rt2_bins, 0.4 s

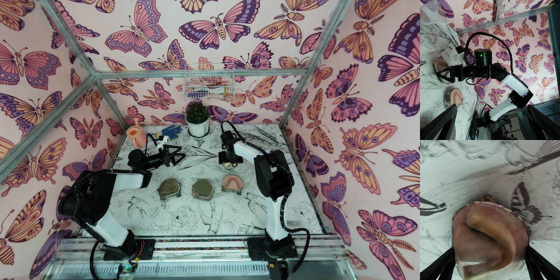R 423 -162 24, 25 -1 -97, 2 -100 1, 89. L 358 90 217, 29 -95 10, -25 3 97, 95. Camera -49 -48 798, 64 0 -77, -1 -100 -1

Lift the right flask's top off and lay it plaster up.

0 127 129 133 130 128 128 0 128 128 128 128 128 128 0
